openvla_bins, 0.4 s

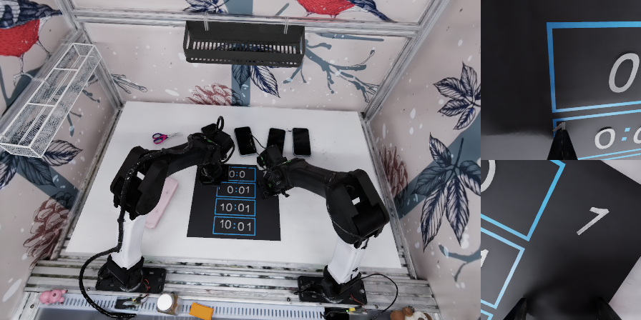R 108 112 955, -13 34 93, 90 -35 25, 63. L -83 92 963, 10 54 83, 99 -3 -10, 0. Camera 872, 2 -55 -83

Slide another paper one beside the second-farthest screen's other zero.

128 128 128 127 127 129 174 129 129 128 129 128 127 0
